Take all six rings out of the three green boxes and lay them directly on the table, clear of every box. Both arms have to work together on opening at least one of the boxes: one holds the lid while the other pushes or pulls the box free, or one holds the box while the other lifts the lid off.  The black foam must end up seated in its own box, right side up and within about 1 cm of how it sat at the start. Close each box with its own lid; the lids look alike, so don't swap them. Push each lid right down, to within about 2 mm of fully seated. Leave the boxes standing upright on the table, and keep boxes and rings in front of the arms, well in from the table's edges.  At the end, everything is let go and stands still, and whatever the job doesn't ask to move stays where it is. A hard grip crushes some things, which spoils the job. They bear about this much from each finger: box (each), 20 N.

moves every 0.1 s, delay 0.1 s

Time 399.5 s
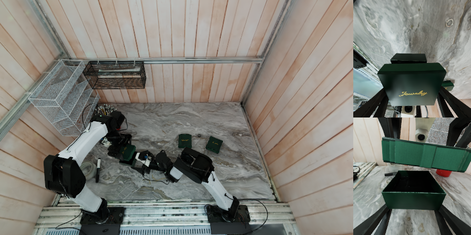C551 R437711340404512525524491597078 L430695343517598491527504596084

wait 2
L499502499
L499502499
L499506499
L499509501
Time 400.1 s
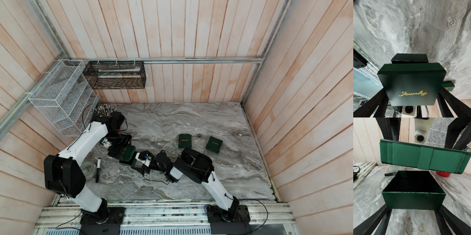C551 R437711340404512525524491597078 L430695342518598490527505596084

L500512501
L501513503
L501511504
L501508504
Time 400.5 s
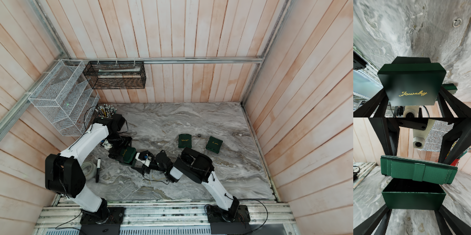C551 R437711340404512525524491597078 L429699342517598489527506596084

L501504504
L501502503
L501501502
hold
